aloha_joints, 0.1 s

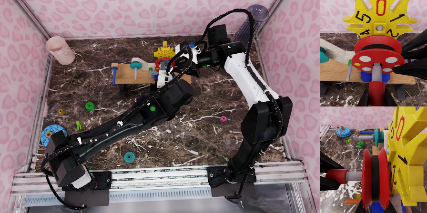R joints 11 110 97 -49 -61 -60, 403 -76 235, 4 91 -42, 100 -4 0, 24. L joints -59 103 90 -31 -47 -36, 346 -35 244, 87 -4 -50, -4 -100 1, 19. Camera 5 -2 879, 34 -1 -94, -4 -100 0
[-1.024, 1.794, 1.569, -0.542, -0.824, -0.623, 0.20, 0.192, 1.922, 1.699, -0.848, -1.060, -1.042, 0.26]

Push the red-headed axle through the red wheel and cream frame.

[-1.003, 1.827, 1.606, -0.524, -0.836, -0.608, 0.04, 0.192, 1.921, 1.694, -0.849, -1.059, -1.040, 0.11]
